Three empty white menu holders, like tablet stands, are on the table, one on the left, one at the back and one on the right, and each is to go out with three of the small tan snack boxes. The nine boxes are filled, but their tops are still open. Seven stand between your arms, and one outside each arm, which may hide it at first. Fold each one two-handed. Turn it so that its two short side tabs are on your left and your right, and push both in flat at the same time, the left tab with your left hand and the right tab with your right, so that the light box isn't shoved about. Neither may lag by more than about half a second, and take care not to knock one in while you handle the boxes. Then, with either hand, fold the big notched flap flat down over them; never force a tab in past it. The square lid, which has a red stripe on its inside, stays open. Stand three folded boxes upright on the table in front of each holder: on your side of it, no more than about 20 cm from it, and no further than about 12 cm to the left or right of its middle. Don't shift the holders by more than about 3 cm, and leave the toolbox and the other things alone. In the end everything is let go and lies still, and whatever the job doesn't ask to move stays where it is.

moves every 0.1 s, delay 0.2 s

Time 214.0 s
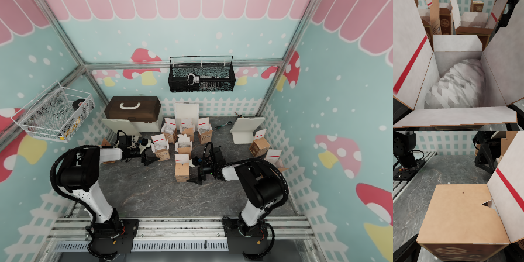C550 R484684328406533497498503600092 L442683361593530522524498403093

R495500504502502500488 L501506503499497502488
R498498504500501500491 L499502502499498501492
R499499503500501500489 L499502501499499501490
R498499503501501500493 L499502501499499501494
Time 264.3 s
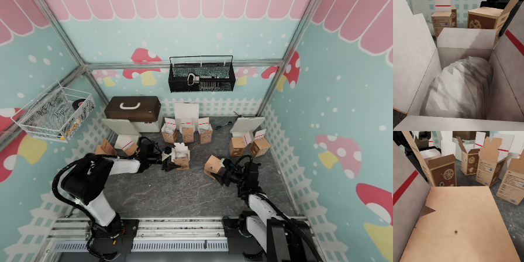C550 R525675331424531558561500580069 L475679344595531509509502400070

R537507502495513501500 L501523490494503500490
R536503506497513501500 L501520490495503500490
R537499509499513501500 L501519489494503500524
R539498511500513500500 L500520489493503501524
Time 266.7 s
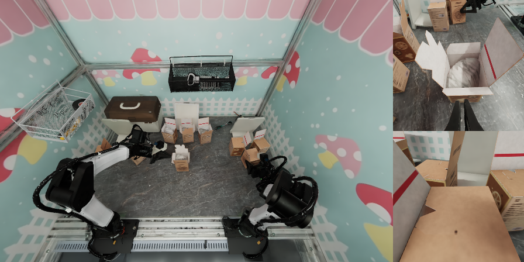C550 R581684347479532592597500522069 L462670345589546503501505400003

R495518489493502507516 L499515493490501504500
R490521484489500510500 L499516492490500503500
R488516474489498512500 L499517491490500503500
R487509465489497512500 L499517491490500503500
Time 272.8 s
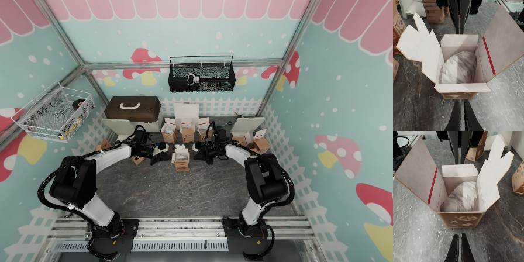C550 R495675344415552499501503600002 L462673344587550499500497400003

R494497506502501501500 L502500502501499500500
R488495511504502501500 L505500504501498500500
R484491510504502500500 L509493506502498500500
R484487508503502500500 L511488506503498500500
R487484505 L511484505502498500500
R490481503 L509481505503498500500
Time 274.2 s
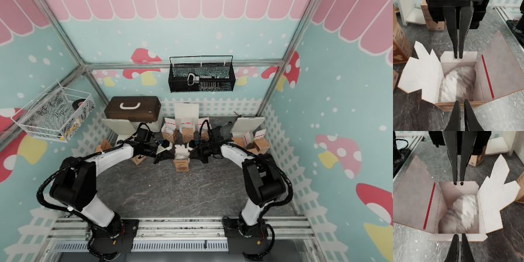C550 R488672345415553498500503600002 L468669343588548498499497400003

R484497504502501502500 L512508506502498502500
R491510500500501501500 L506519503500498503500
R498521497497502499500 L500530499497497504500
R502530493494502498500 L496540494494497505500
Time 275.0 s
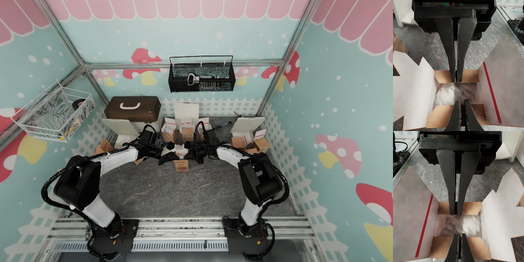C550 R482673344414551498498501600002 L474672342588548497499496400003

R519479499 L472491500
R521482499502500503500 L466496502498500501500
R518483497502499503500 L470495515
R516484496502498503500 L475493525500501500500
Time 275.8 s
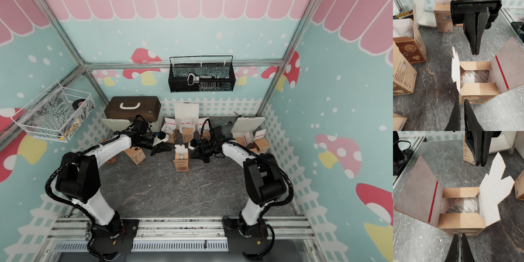C550 R491671344415553496499506600002 L463664354588548500501498400003

R515481499502499504500 L530508515
R515482500502499504500 L537512501499498503500
R515485501501499504500 L530513484498498503500
R514488501500499504500 L520514473498497503500
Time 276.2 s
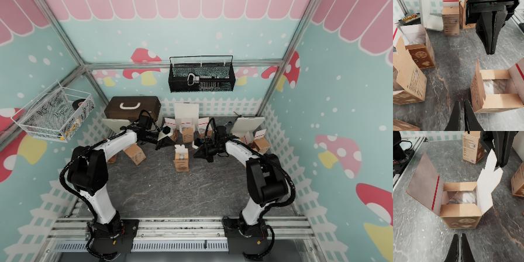C550 R496670345415553497500506600002 L470663360588548500500501400003

R514489501500499503500 L507511467500496503500
R514492501499499503500 L502500466504496501500
R515494501498499503500 L500502474505497500500
R515495502498499503500 L499511482505497500500
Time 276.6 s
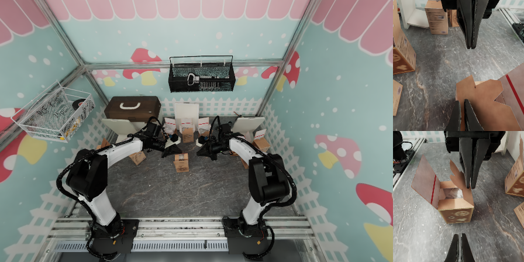C550 R501667347415552498500504600002 L477668349587550496498495400003

R516494502498499503500 L498522493503497502500
R516493503498499504500 L497528497501497503500
R515493503499499504500 L497524498499497503500
R513494502499500503500 L496525497497498504500
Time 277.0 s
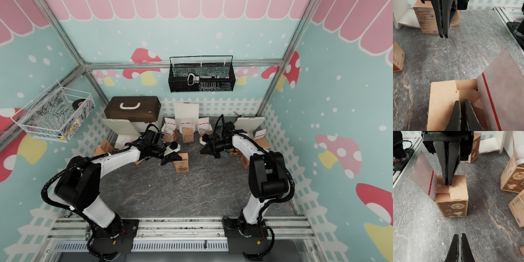C550 R505666349415552498500504600002 L478671341587549497498496400003

R509494501 L494510498497498505500
R507494501 L493495500497499505500
R505495501500500502500 L492486502498499504500
R505497502 L483481508502500501500
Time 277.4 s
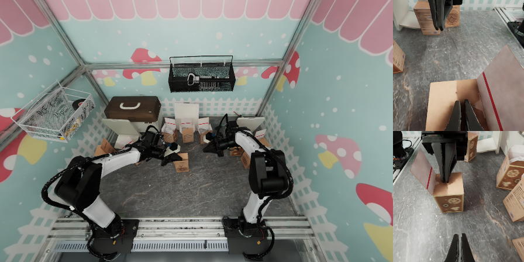C550 R509665351415552498500503600002 L478671341588548497498497400003

R504497503 L474481511505502497500
R502499504500501502500 L466491508506501491517
R501500504 L466499503507501487517
R500500502500501501500 L477503495506502489510
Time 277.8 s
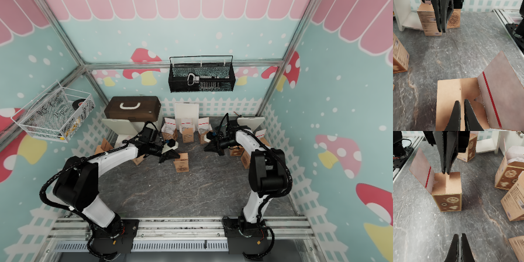C550 R510665352415552499499502600002 L474667344588547497498497400007

L486506495505502491540
L492505499505501492540
L492508499503500493540
L491511500501499495535
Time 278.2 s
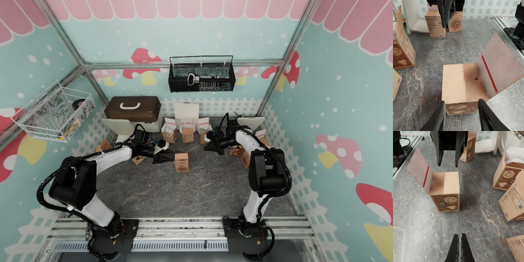C550 R510665353415552499499500600002 L466669344592539498499498400048

L492511502500499496526
L493513501499499497509
R500501499 L493516500497499498500
L492517499496498498500
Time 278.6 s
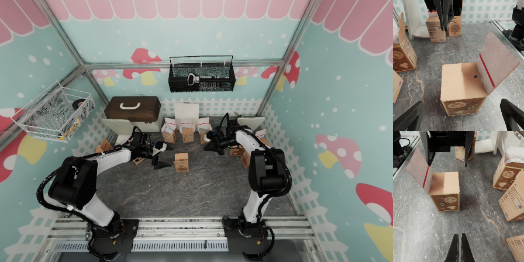C550 R510665353415552499500501600002 L465669344594533499498501400093

L492517500496498498500
L493514500497498499500
L495511500497498499500
L496509500
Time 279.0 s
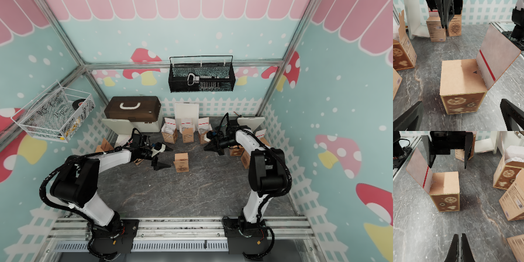C550 R510665353415552499500502600002 L464672343595531499499500400093

L496510499
L496509499
L496510499
L496509499
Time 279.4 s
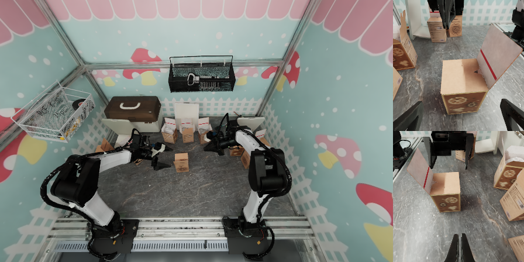C550 R510665353414552499500502600002 L464672344595530499499500400093

L498506500
L499502500
hold
hold
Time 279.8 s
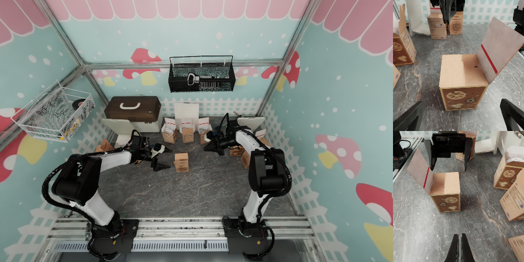C550 R510665353414552499500502600002 L463674343595530499500497400093

L505500502504496501500
L510500503507491501500
L516506504506491502500
L522504508508493501500
L526504513508495500500
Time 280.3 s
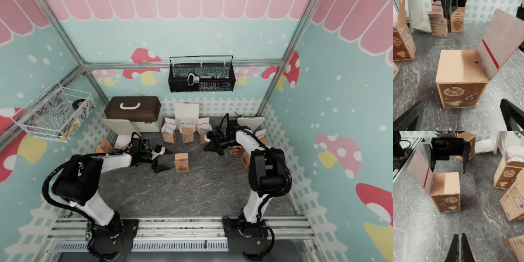C550 R510665353414552499500502600002 L463678342595531502504496400093

L527512512506496500500
L525518508502497501500
L522516506502497501500
L516508506503497501493
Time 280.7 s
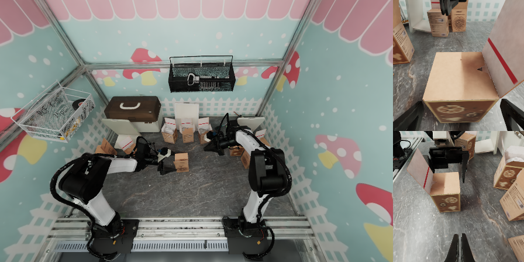C550 R510665353414552499500502600002 L471682342595531505505499400093

L511504506503498501493
L505500505502498500488
L502499504500499500492
L502498504500499500490
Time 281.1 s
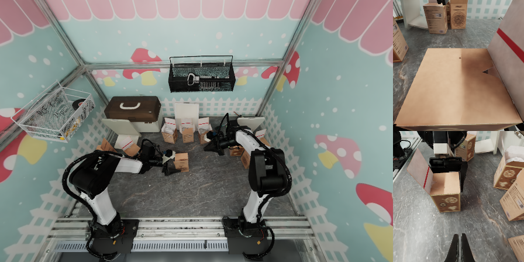C550 R510665353414552499500502600002 L475685342595532505506498400085

L502498504501499500494
L503498503501500500492
L503499503501500500495
L503499503501500500491
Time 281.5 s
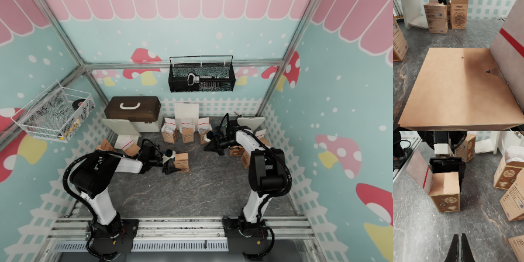C550 R510665353414552499500502600002 L475685342595531505506497400073

L502499504501500500493
L502498504501500500493
L502499503501499500493
L501499502
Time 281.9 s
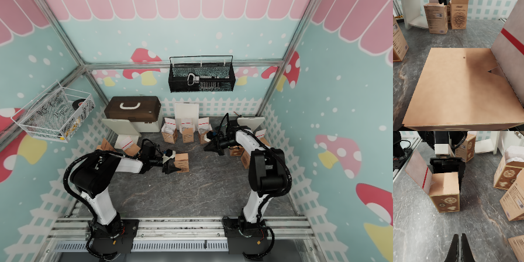C550 R510665353414552499500502600002 L475685342595531504506497400070

L500499500500499501490
L499499498499500501490
L500488500499500501504
L501478503500500501500
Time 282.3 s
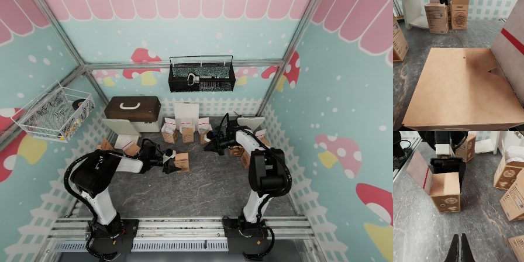C550 R510665353414552499500502600002 L476685342595531505506496400070

L501474501501499500490
L500471499504500499490
L500476498504500499504
L501482498504501499500
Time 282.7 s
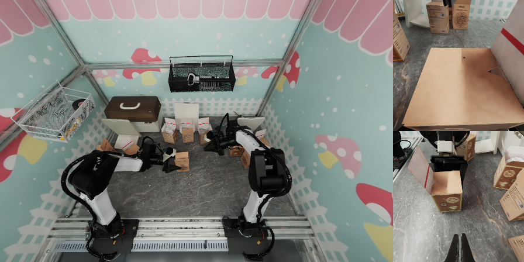C550 R510665353414552499500502600002 L476683343594533505507494400070

L501486499503501499490
L501486499504501498490
L501485500505501498504
L502485500505501498500
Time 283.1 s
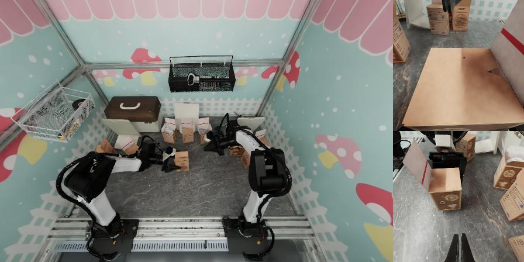C550 R510665353414552499500502600002 L475682343594533505507494400070

L502486500505501498490
L501489500503501498490
L501494500502501499504
L500498500
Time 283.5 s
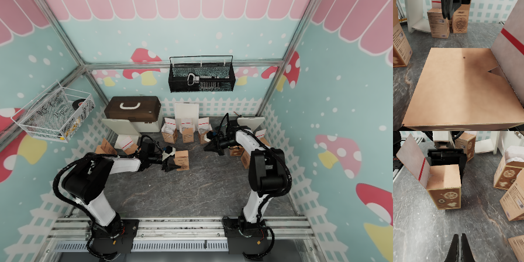C550 R510665353414552499500502600002 L476679343595532505507496400070

L500498500501500499490
hold
L491500502501494500504
L482502503502488500500
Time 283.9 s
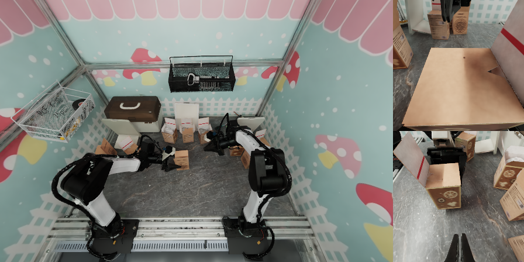C550 R510665353414552499500502600002 L476678343595532506507497400070

L469504499501483501490
L461505498499480501490
L456503498499479501504
L456502497499480501500
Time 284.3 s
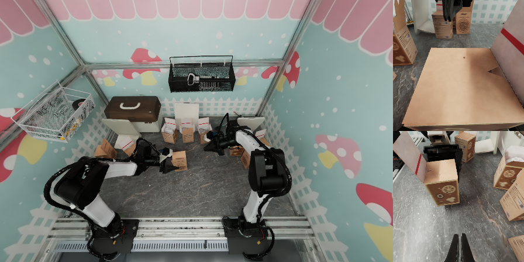C550 R510665353414552499500502600002 L471678341594532513514499401070

L457503494498481501490
L457506492497481501490
L457510487495482501504
L458514483492483501500
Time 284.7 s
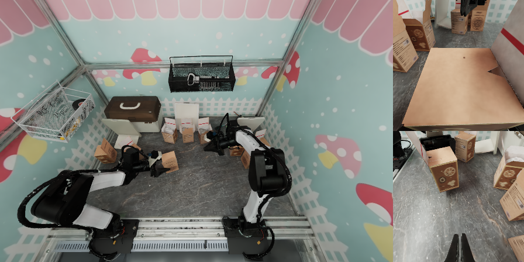C550 R510665353414552499500502600002 L458677338590532530532499405070

L460515480492484501490
L461516477491485500490
L463516474491486500504
L464516473491488499500
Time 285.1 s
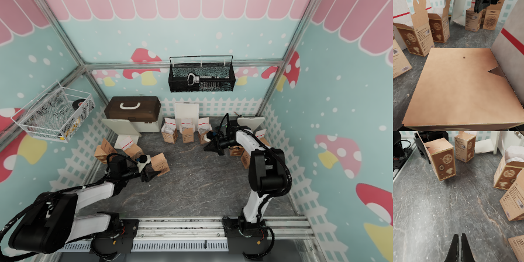C550 R510665353414552499500502600002 L445676334584532545548499412070

L467515473492489498490
L468517472491490498490
L468516474492490497504
L468514477493490497500
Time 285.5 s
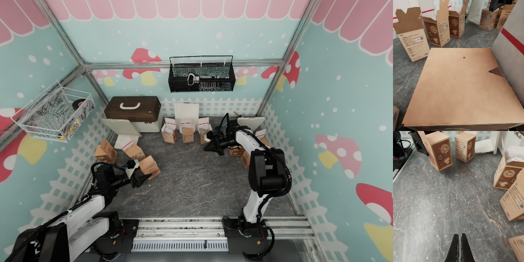C550 R510665353414552499500502600002 L432676329575531559562499421070

L469509484495489497490
L470504491498489498490
L468502498499488498504
L465500503499486499500
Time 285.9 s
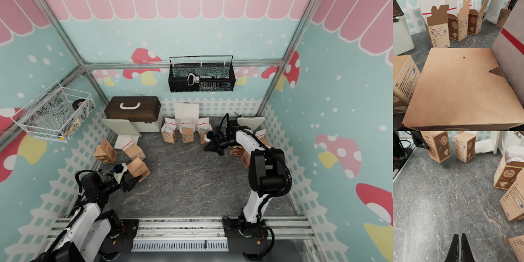C550 R510665353414552499500502600002 L419675326564530571574501433070

L462499509500485500490
L460498512500484500490
L459500516500483500504
L455499519500482501500
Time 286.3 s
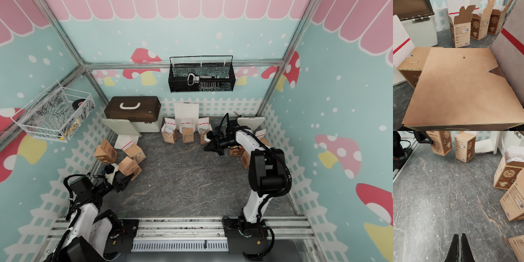C550 R510665353414552499500502600002 L407674328550530581584504446070

L453498523501482501490
L450498526501481501490
L452502529501483500504
L453505531501485500500
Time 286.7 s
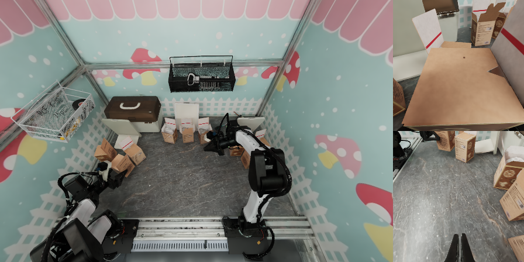C550 R510665353414552499500502600002 L396675333538530588591503460070

L467511521500490500490
L481517509500493500490
L491517501500495500504
L495520498499496499500
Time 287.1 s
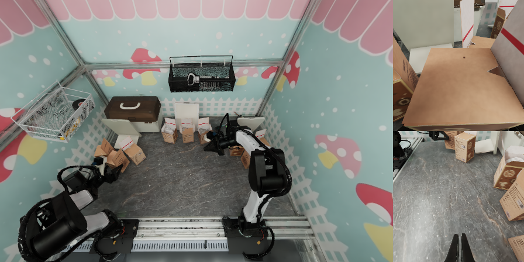C550 R510665353414552499500502600002 L386679340530531590595500469070

L497522496498496498490
L497522496497496498490
L497518496497496498504
L497515496497496498500
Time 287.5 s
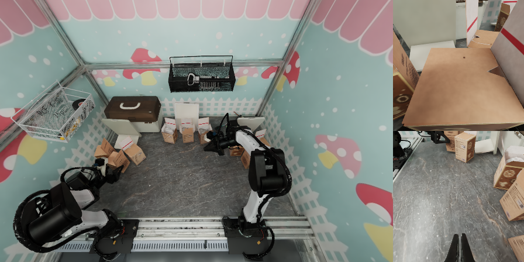C550 R510665353414552499500502600002 L386683341529531591595500470070

L499515495497497497524
L500518493495497496524
L504518489493498492516
L508519484490500490500
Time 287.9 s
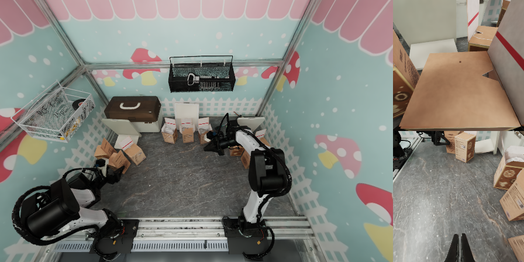C550 R510665353414552499500502600002 L385684341528530591595501470085

L507509478491501489500
L504497473493503490500
L499488469496502492500
L498486467496501492500
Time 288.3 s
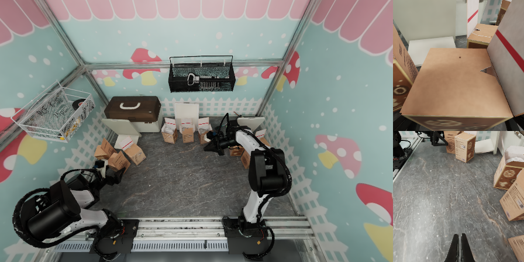C550 R510665353414552499500502600002 L385684338529531590595498470093

L504489466494498490500
L508490469494495488500
L517493475493492486500
L522497481491490484500
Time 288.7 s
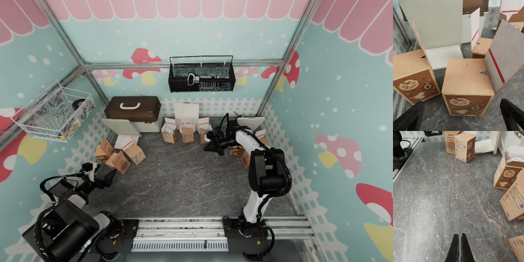C550 R510665353414552499500502600002 L380673331525528593596503473093

L522495487492488486500
L519496491491485486500
L514490496493483487500
L509485500495481489500
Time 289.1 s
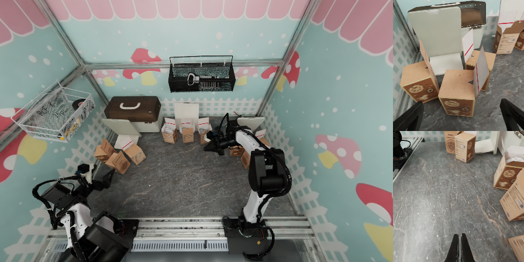C550 R510665353414552499500502600002 L385662326518525595598507479093

L507483504497480489500
L505478506499479491500
L505478508504482492500
L502480510507484493500
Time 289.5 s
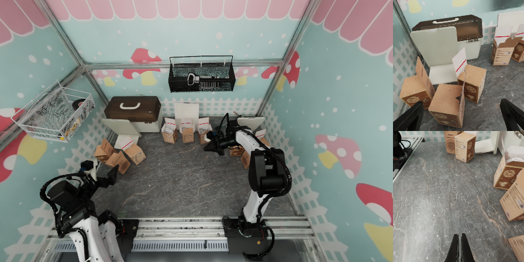C550 R510665353414552499500502600002 L394651327512520597599508486093

L505491515505489492500
L511499519503495492500
L516506522503499493500
L519513525503501494500
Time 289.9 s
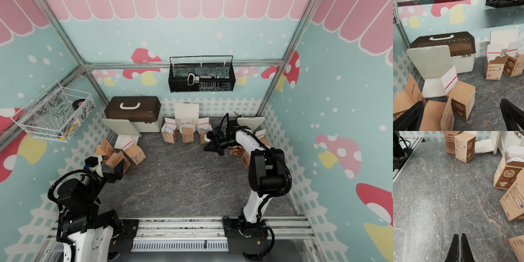C550 R510665353414552499500502600002 L404642329514511598599506486093

L521514527504501495500
L523511528505501495500
L522510529506500495500
L520510530507499496500
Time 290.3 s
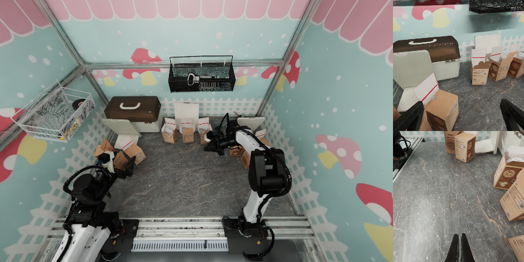C550 R510665353414552499500502600002 L416645335526508596597502474093

L518511531508497496500
L518509531508496496500
L516504532510495495500
L514499534511495494500
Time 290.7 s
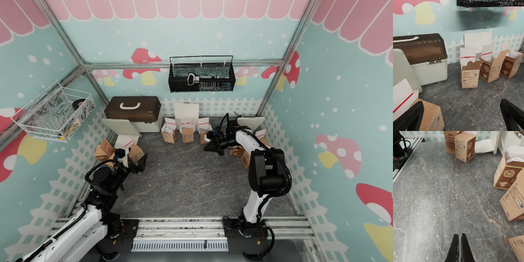C550 R510665353414552499500502600002 L427652344533508594594501467093

L512497534511494494500
L513496535510494494500
L513500534509493495500
L512508533506493496500
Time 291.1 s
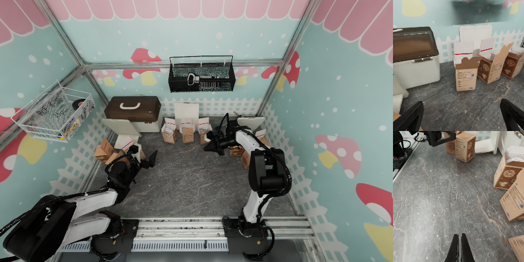C550 R510665353414552499500502600002 L435660354534507594594501466093

L511515533504492496500
L510518533503492497500
L510520533502492497500
L509522531501493497500
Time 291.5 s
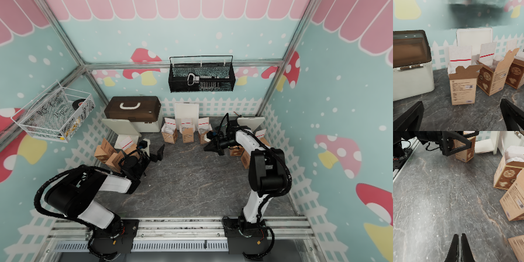C550 R510665353414552499500502600002 L443663365533501594594501467093

L503519522500493498500
L501522517498494499500
L500523514496495500500
L502527514495496500500
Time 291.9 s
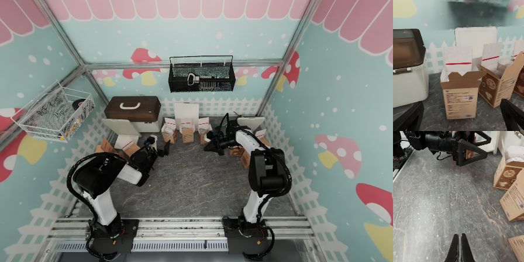C550 R510665353414552499500502600002 L448666374531498595595501469093

L501529512494497501500
L500531509493497501500
L499529507493497501500
L499529507493497501500
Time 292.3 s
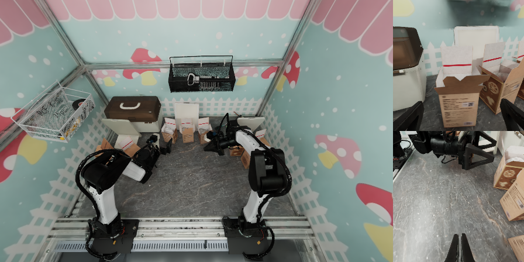C550 R510665353414552499500502600002 L451668378531497595595501469093

L499530506493497501500
L499532506492497502500
L499532505492497502500
L497530504493496502500
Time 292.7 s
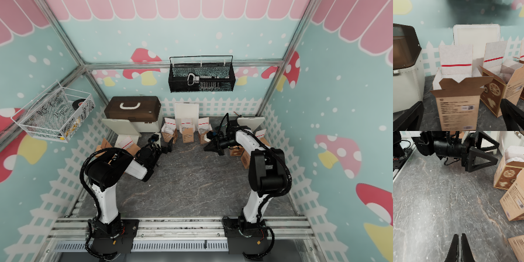C550 R510665353414552499500502600002 L452669381531497595595501469093

L496529502493496502500
L495528501492496502500
L495526500493497502500
L495525500493497502500
